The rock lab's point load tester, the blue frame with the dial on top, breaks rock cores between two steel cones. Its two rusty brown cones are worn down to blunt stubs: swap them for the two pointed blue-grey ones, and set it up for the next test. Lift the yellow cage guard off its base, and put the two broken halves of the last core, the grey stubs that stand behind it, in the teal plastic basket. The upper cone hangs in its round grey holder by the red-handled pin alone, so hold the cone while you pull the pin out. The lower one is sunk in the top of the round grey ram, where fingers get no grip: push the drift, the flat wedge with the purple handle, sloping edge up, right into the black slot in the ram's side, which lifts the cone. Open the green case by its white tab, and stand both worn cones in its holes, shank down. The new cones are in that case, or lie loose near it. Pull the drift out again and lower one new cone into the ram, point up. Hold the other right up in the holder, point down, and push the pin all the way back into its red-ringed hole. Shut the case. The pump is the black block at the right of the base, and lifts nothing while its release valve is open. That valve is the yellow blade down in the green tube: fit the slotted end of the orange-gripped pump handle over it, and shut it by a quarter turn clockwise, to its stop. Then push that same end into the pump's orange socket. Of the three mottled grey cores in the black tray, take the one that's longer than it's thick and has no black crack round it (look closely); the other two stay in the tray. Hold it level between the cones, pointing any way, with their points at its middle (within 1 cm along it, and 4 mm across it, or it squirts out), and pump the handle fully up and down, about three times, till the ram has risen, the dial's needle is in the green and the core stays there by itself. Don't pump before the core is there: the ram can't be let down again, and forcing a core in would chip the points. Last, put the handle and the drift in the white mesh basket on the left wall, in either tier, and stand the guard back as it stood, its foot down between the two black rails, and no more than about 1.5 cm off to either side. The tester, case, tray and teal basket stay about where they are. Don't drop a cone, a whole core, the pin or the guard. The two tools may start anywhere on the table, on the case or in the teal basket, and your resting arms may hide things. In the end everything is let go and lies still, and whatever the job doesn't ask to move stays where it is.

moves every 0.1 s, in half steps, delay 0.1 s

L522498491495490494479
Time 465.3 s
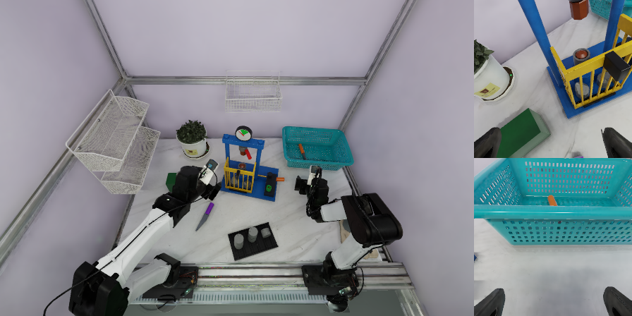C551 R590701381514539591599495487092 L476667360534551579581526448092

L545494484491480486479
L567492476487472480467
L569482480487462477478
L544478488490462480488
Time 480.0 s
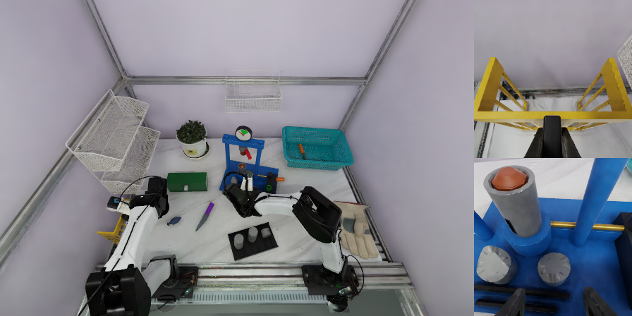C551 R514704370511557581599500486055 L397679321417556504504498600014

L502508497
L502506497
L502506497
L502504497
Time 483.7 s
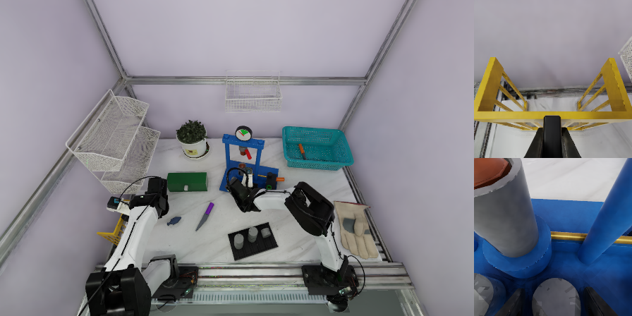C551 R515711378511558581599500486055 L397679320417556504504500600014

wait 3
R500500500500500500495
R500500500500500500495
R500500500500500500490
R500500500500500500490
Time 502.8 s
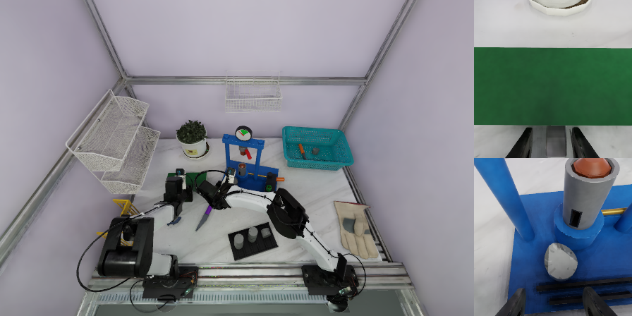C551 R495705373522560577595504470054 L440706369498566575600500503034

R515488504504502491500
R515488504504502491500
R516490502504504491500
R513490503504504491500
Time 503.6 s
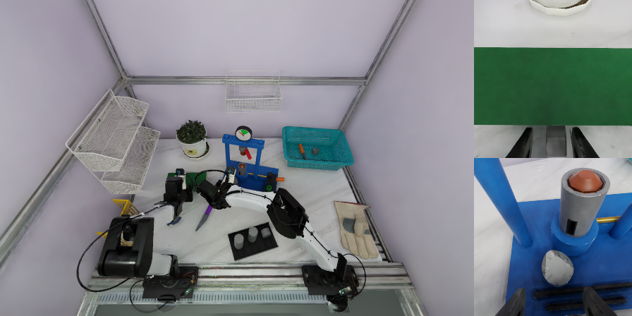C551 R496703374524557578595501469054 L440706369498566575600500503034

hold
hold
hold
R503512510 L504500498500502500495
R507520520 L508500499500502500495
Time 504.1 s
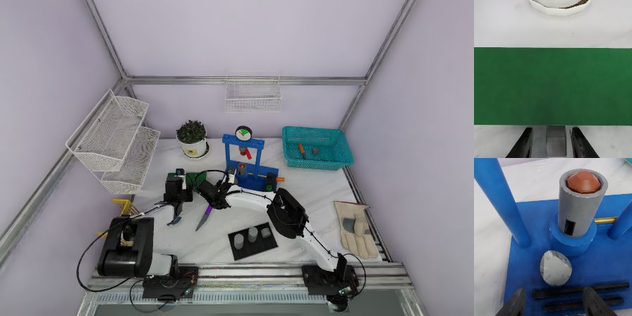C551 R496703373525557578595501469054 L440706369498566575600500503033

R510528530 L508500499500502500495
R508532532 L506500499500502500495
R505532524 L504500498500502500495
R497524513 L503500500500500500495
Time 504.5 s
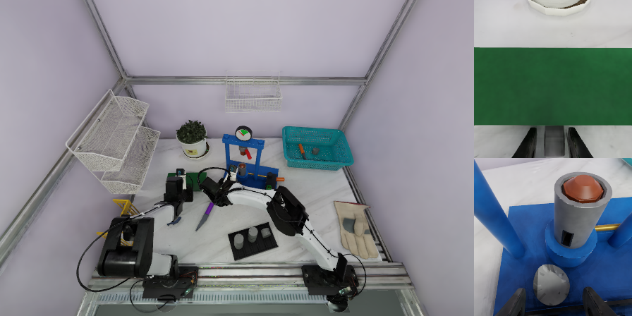C551 R499706378527557578595499468054 L441706369498566575600500502026

R494522508 L503500500500500500495
R494520508 L503500500500500500495
R497524510 L503500500500500500495
R499528512 L501500498500500500495
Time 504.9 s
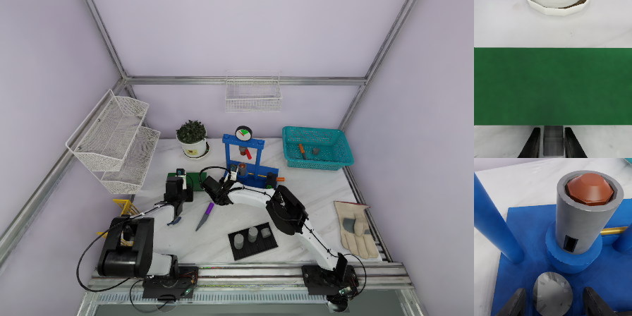C551 R499707380527556578595499468054 L441706369498566575600500502021

R497528513 L500500500500500500495
R497524508 L500500500500500500495
R493520502 L500500500500500500495
R491516498496496505500 L500500500500500500495
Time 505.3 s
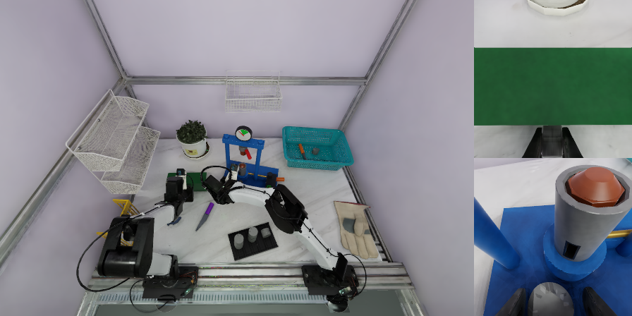C551 R500709382527556578595499468054 L441706369498566575600500502016

R491514498496496505500 L500500500500500500495
R492514497495496504500 L500500500500500500509
R492514497495498504500
R494512498
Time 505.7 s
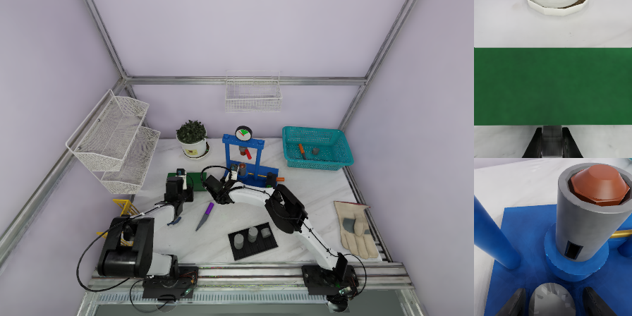C551 R500709382527556578595499468054 L441706369498566575600500502016

R494510498
R496506499
hold
R497496500
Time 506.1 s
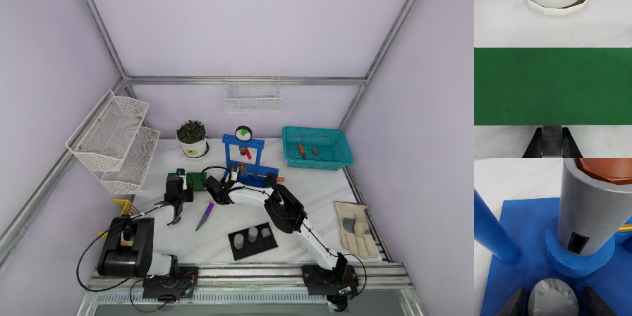C551 R499711381526558577595499469054 L441706369498566575600500502016

R499494502
R499494502
R499494502
R499494502
R499494502
R499494502
R499494502
R499496502
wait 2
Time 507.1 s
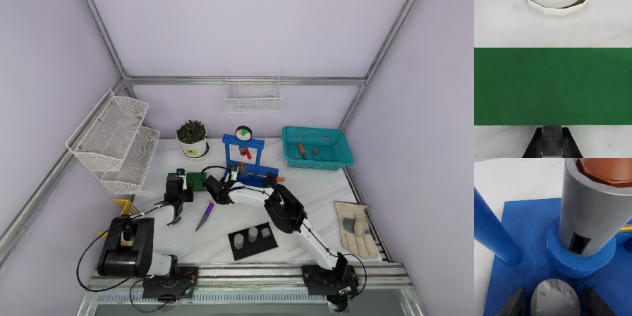C551 R499711382525558577595500469054 L441706369498566575600500502016

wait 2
R500500500501500498495
R500500500500500500495
R500500500500500500490
R500500500500500500490
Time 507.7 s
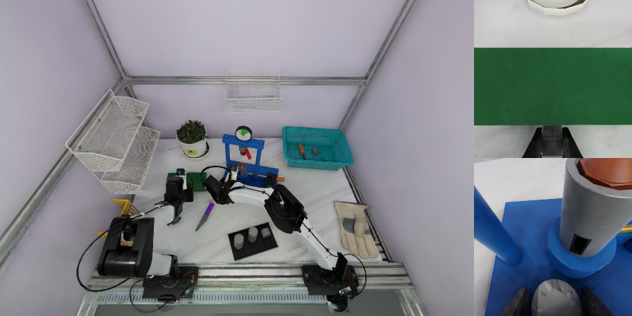C551 R499711382525558577595500469048 L441706369498566575600500502016

R500500500500500500490
R500500500500500500490
R500500500500500500490
R500500500500500500490
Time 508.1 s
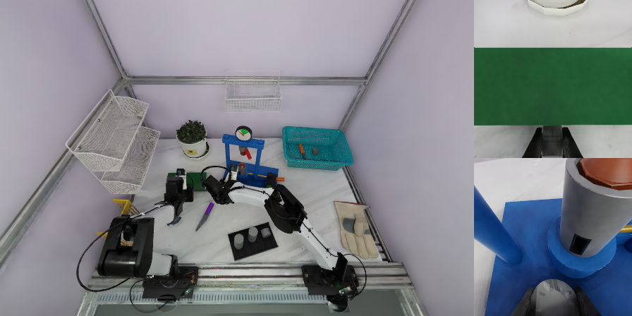C551 R499711382525558577595500469036 L441706369498566575600500502016

R500500500500500500495
R500500500500500500495
R500500500500500500495
R500500500500500500505
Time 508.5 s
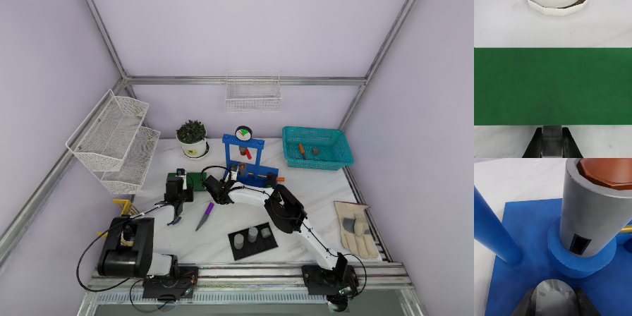C551 R499711382525558577595500469036 L441706369498566575600500502016

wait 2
R493462492504498505500 L498470506503500500500
R487426485507498510500 L497440513506500499500
R486420479507498510500 L497450518496500499500
R487412475507500510500 L497464523490500500500
R483410469508500509500 L497468530490500500500
R484414465507500508500 L497466533493500500500
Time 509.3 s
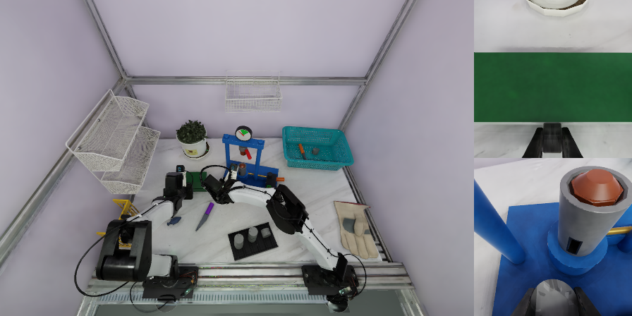C551 R498707380525558577595501469036 L441702369498571571600500502016

R504410452502502507500 L496462538496500499500
R523400444498506509500 L497458540498500499500
R529404449498508509500 L498458542
R540406448497508508500 L499458544506500499500
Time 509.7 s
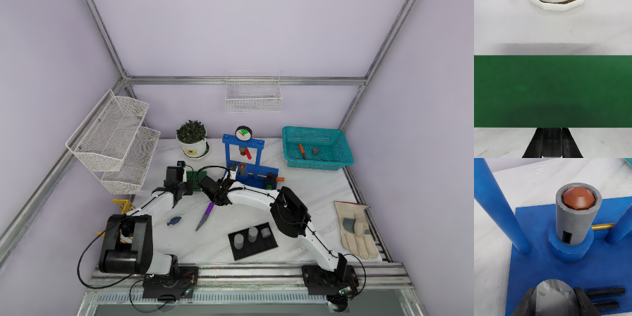C551 R498698374524559577595503468036 L441701371498577564600501502016

R549420442494506505500 L498456546508500499500
R559426437492504504500 L497454550508500499500
R546442447493502502500 L496456548511500499500
R551440453495502504500 L497456550511500499500
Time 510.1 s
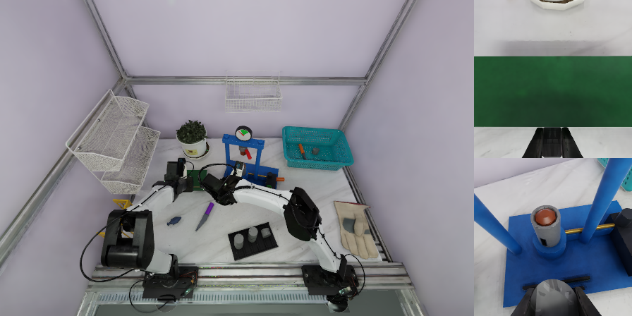C551 R504688368525561575593505464036 L441700373498580560600501502016

R558442457495504504500 L497456553511500499500
R575440454493504502500 L497454556511500499500
R560444465495504504500 L495458552514500498500
R565444471495502504500 L495462549511500499500
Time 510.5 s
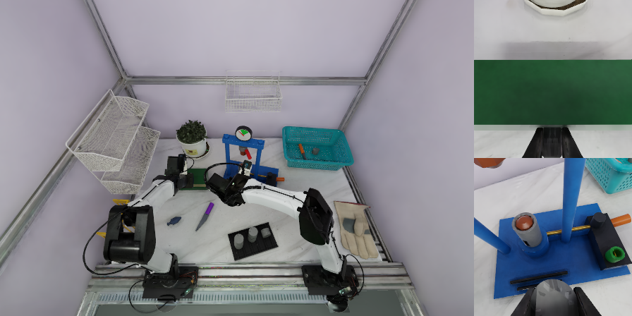C551 R511681363526563573592505462036 L441698376498581559600501502016

R572450475495502504500 L496468548508500499500
R591454474492504501500 L495468552507500498500
R571458479494502501500 L495472546508500499500
R571456484494500501500 L494478541
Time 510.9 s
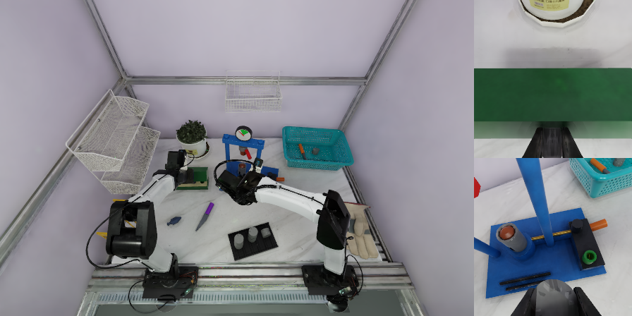C551 R521674360527565571591507460036 L441695380498581559600501502016

R575464487494498498500 L495484536503500500500
R593466488494498498500 L494484541501500498500
R574468492 L495486539
R571466496496498502500 L494492534501500498500
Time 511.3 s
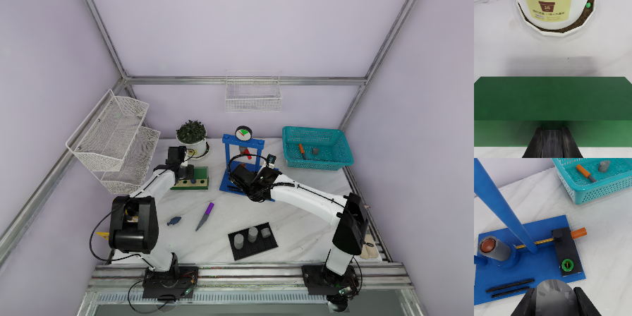C551 R533669359528566569590506457036 L441693384498581559600501502016

R569472502 L495494529498500499500
R580476504494496501500 L494496534496500499500
R564478501 L495496529
R558476507 L495500526
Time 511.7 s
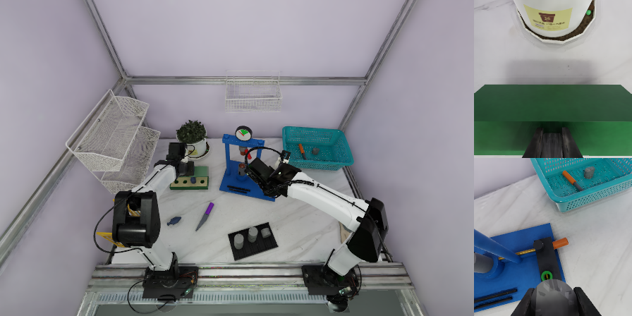C551 R545666360530568567589505455036 L441693388498582557600501502016

R560480511499494502500 L495502524496500499500
R575484514497494500500 L495504529
R559482512 L495504526497500498500
R553482516500492503500 L495508524494500498500
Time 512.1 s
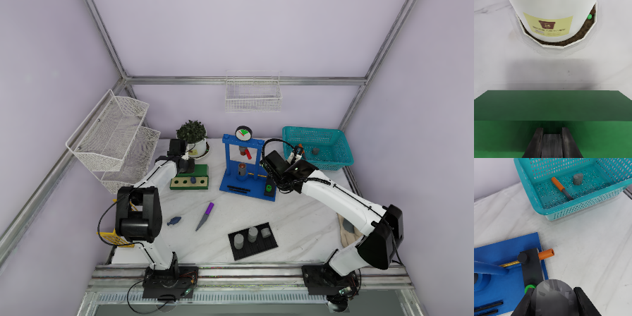C551 R557664363532569565588504453036 L441692391498583556600501502016

R554484521500492503500 L496510522493500500500
R568488527500492503500 L495512526491500498500
R551488519503494502500 L495512519494500498500
R544486521505490504500 L495514516494500498500
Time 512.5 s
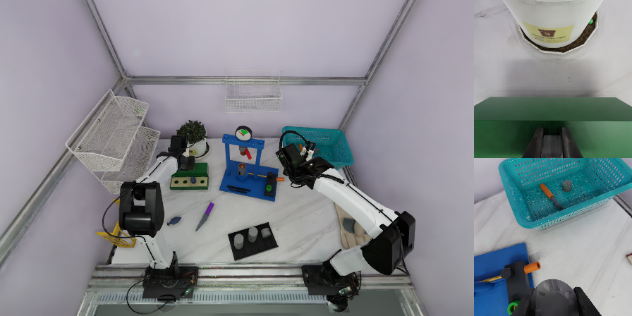C551 R568663367533570563587503451036 L441693395498584554600501502016

R545486530505488504500 L495516516491500498500
R562488537505492504500 L496520522491500498500
R545486530505492504500 L497518518491500498500
R533498533502490501500 L495514506494500498500
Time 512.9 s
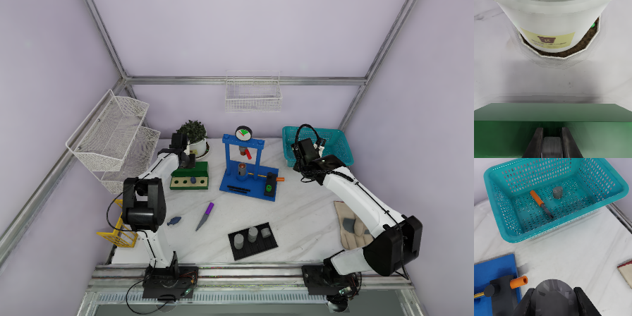C551 R579663371534571562587502450036 L441694398498585553600501502016

R531512539499488502500 L496512499494500498500
R544524551496490502500 L497512498494500498500
R539526548497492500500 L497512498494500498500
R537518551499490502500 L497512498494500498500
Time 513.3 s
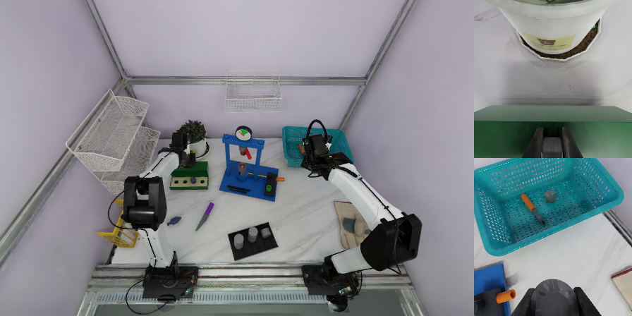C551 R587666376535573559586499450036 L441694399498585553600501502016

R537506556503488502500 L497510498
R547500564506490505500 L495510496
R542492557509492504500 L496510495
R537490561510490503500 L496508495
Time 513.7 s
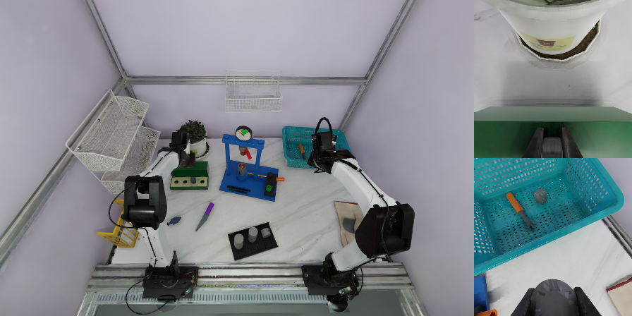C551 R597671382535576555586497449036 L441694399499585552600500502016

R537490566510490503500 L496508495
R546494575510490503500 L496508495
R537492561510492503500 L496508495
R534496561510490503500 L496508495
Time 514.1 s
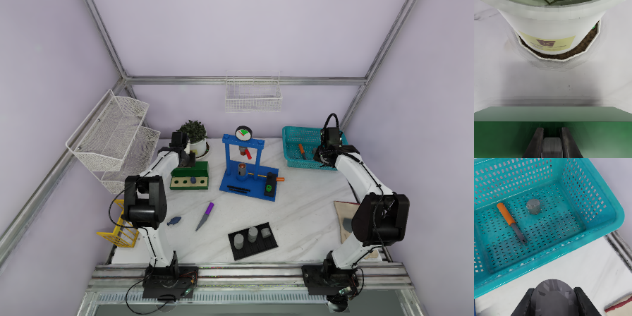C551 R606674390535577554586497449036 L441694399499585552600500502016

R533496566512490504500 L496508495
R543498578513490503500 L498508493
R534496564512492501500 L496508495
R531498564512492501500 L496508495
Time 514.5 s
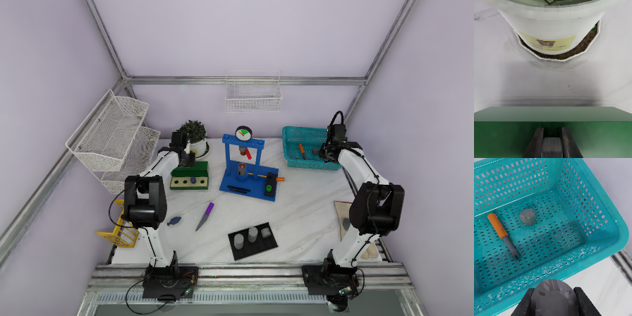C551 R613677397534578553586497449036 L441694399499585552600500502016

R530500569512492501500 L496506495
R538504582512492501500 L496506495
R531502564512494501500 L496506495
R531506562510494500500 L498506496
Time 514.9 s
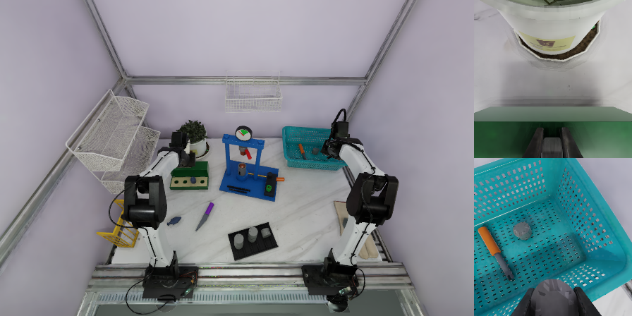C551 R620682406534578553586497449036 L441694399499585552600500502016

R527508566510492500500 L498506496
R535510582512492501500 L498506496
R527508563509494502500 L498506496
R525516559509494502500 L498506496
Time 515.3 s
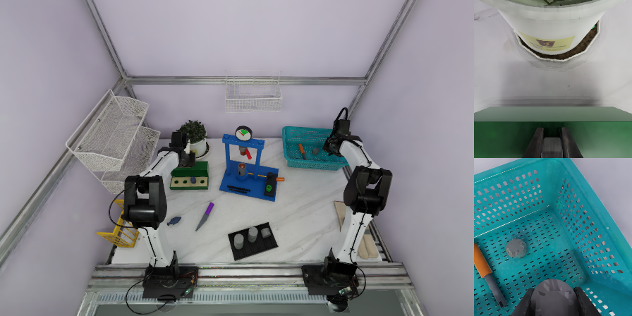C551 R626686415534578553586498448036 L441694399499585552600500502016

R521516564509494502500 L500506497
R526522578509494502500 L500504497
R519518560506494502500 L500506497
R518532549503494502500 L500504497
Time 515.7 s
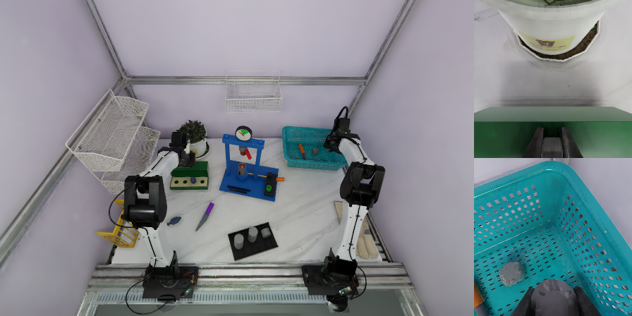C551 R631692424534577554585499448036 L441694399499585552600500502016

R513538545502494501500 L500504497
R511530549504494501500 L500504497
R504540534504494501500 L500504497
R501542516503494502500 L500504497
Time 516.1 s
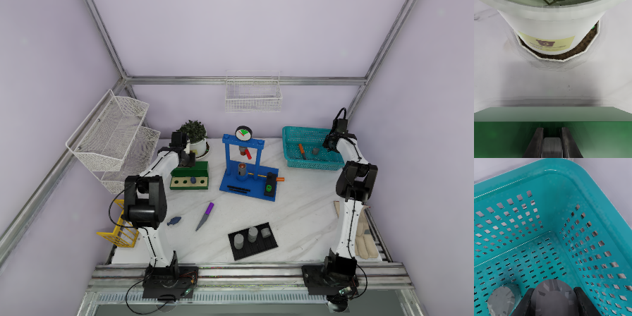C551 R634699430534578553585498448036 L441694399499585552600500502016

R499530512506494502500 L500504497
R499530514507494500500 L500504497
R499530514507494500500 L500504497
R498528516507494500500 L500504497
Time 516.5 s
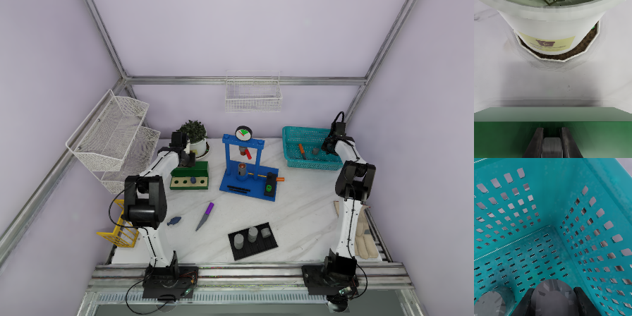C551 R634705430533579552585498448036 L441694399499585552600500502016

R497526513507494500500 L501504496
R497522513507494500500 L501504496
R497520513507494500500 L501504496
R496518515507494500500 L499504494
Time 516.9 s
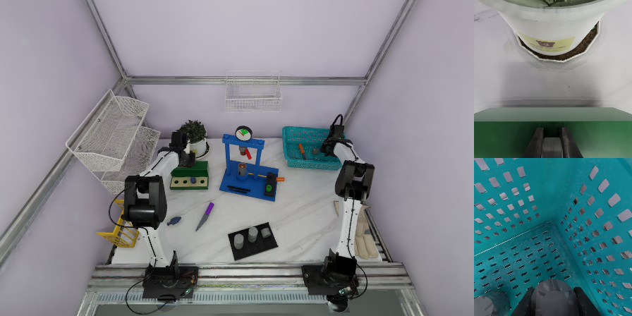C551 R634708430534579552585498448036 L441694400499585552600500502016

R496520515507494500500 L499502494
R496518512506494502500 L499502494
R497512510506494502500 L499502494
R497508510506494502500 L499502494
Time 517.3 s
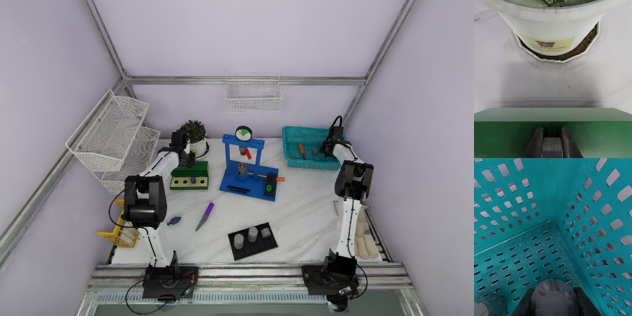C551 R634710431534578553585498448036 L441694400499585552600500502016

R497504510506496502500 L499502494
R497504510504496501500 L499502494
R496504509504496501500 L499502494
R497504508504496501500 L499502494
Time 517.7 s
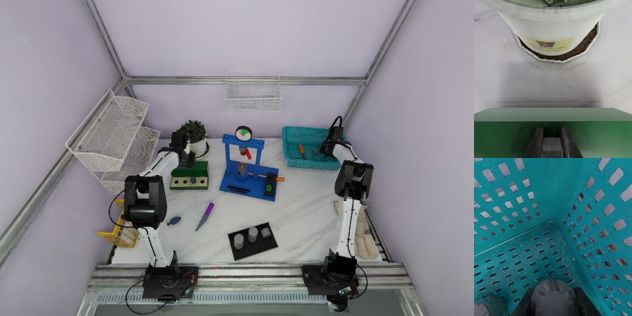C551 R634711431533578553586499448036 L441694400499585552600500502016

R498504506 L499502494
L499502494
R500496503 L501502496
L499502494
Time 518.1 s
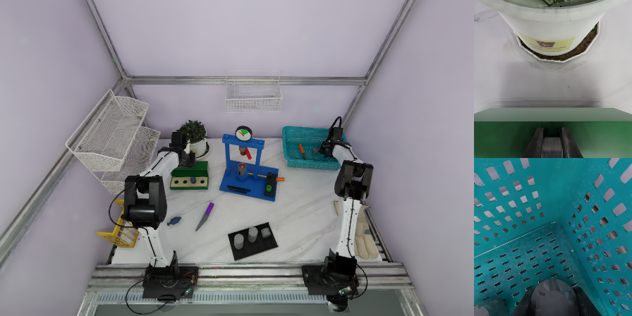C551 R634711432532577555586500450036 L441694400499585552600500502016

L499502494
L499502494
L499502494
R501500498500500500514 L499502494497500500518
R501500498500500500513 L499502494497500500518
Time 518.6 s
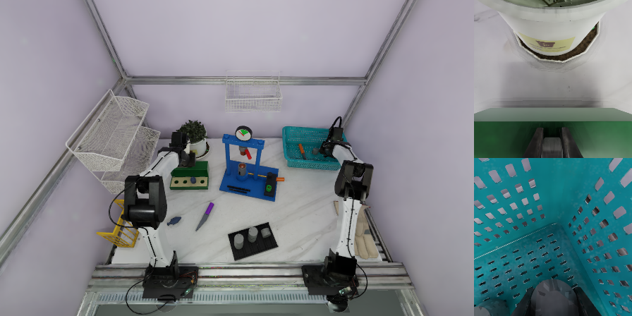C551 R634711432532577555586500450038 L441695399499586552600500502019

R500500497500500500509 L502496501500500500511
L501492506
L501492506
R499494502 L501492506
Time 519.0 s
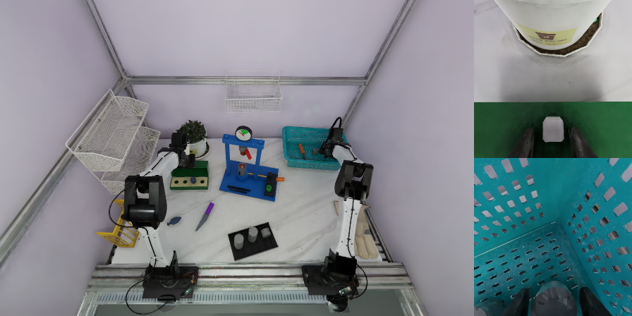C551 R634712432532577555586500450048 L441696398500586550600500501032

R499448504507500498500 L501452496510500500500
R500404507512500497500 L501412488516500499500
R501388506512500497500 L504400478516500499500
R499376504512500497500 L507390480518500499500
R498364506512498497500 L510420507520502500500
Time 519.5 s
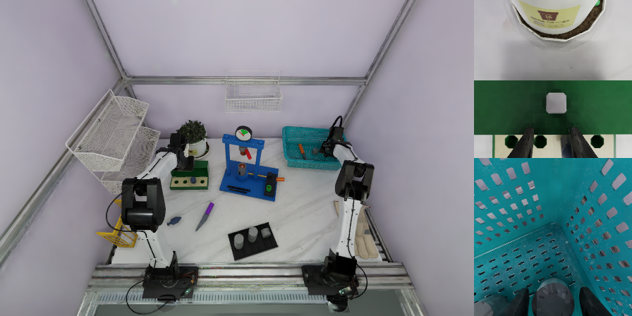C551 R634708432532577556586500450048 L440695391499590544600500502033

R494368501507496498500 L509448534521502499500
R466384494504482498500 L509450550526502499500
R440400489498468499500 L509446557530502500500
R440428487498470499500 L511438561534502498500
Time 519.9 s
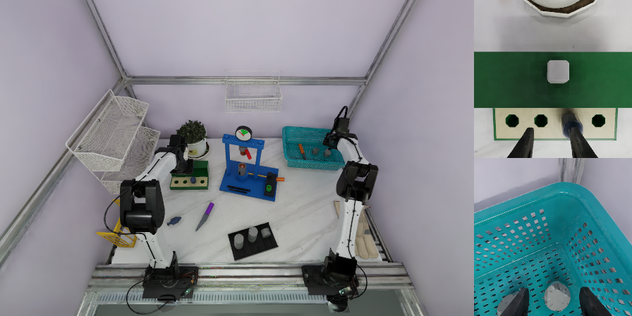C551 R633694433531574560588501453048 L440696386499593536600500502033

R425446490498466499495 L510428566538502499500
R405460493496462499495 L510426566538502499500
R409470493496464499494 L510426566538502499500
R402476496497462500494 L510428566538502499500
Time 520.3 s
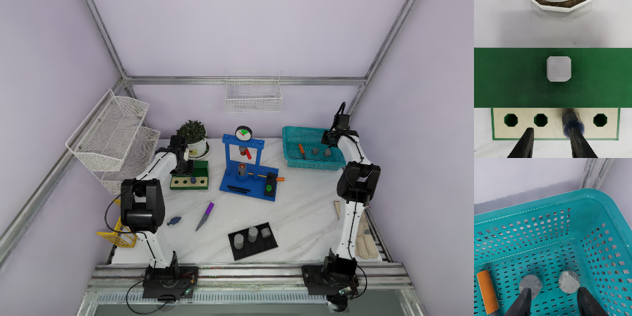C551 R625689433523575562594500466043 L440697386499593536600500502033

R401482495498462499500 L508430562537500498500
R412480496500466500500 L504438554533500500500
R420498502500468500500 L505450539526500499500
R431512508500470500500 L505470526516500499500
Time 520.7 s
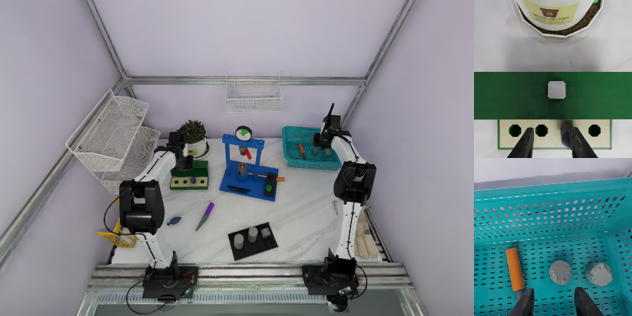C551 R612691432512578562598499483039 L440691391499589546600500502033

R441528508497474500500 L503490515508500499500
R447534510497476500500 L504502505
R460530510499482502500 L503506500
R464542510496484502500 L502508497
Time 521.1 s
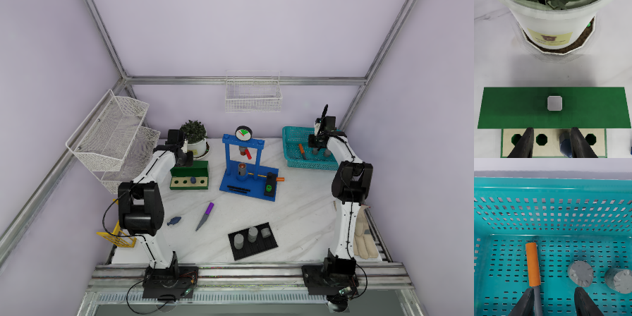C551 R605693433505578562600499494039 L441687395499586551600500501033

R469548511493486502500 L501510496
R469548511496486502500 L499510494
R469540514496486502500 L499510494
R468522516500488503500 L499510494
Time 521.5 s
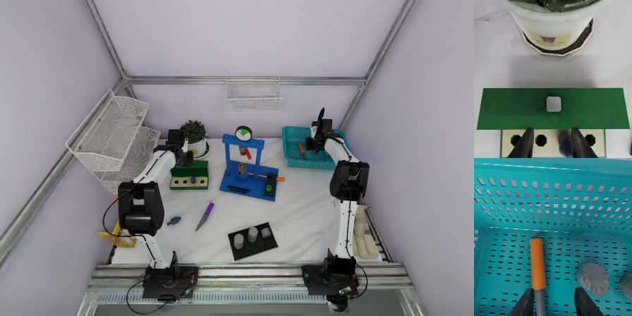C551 R603700433501580560600499499039 L441687395499586552600500501033

R471518515502488501500 L499510494
R472516517502488501500 L499508494
R474514518502488501500 L501508496
R474516518502490501500 L500506497
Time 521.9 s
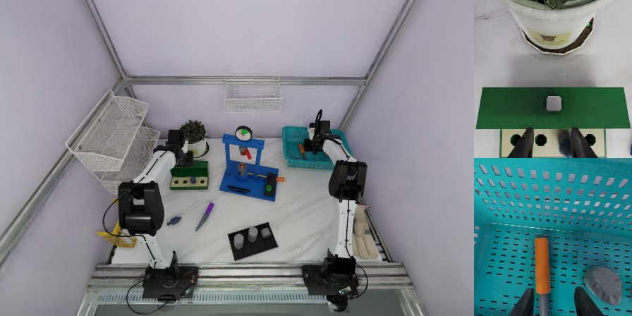C551 R601703434499580560600499503039 L441687394499586551600500502033

R476510515502492501500 L500506497
R476506512502494501500 L500504497
R479500511503494502500
R481498511
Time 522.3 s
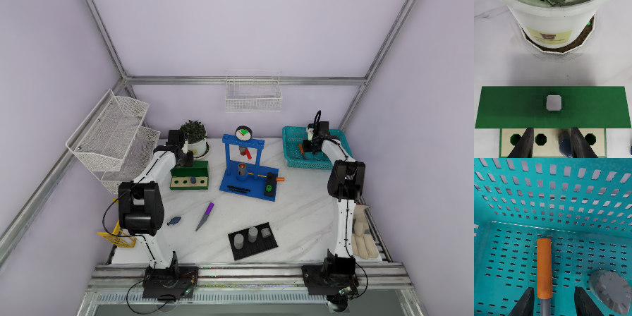C551 R601705435498581559600499505039 L441688394499586551600500502033

R481500511
R483500509
R484500508
R488502506
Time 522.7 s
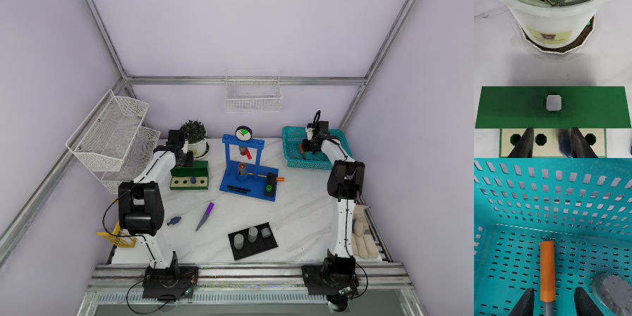C551 R599704435497580560600500506039 L441688394499586551600500502033

R495500504
hold
hold
hold
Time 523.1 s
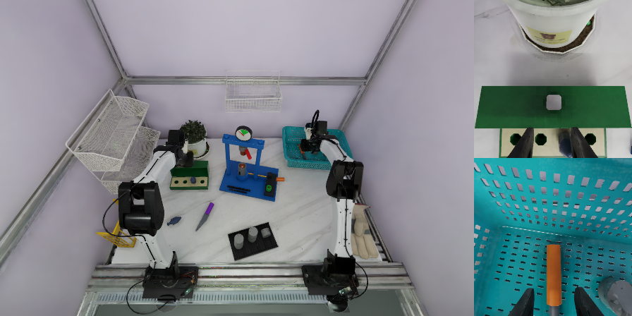C551 R598704436495580560600500507039 L441688394499586551600500502033

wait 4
R501514506
R499528512
R499528512
R499532512
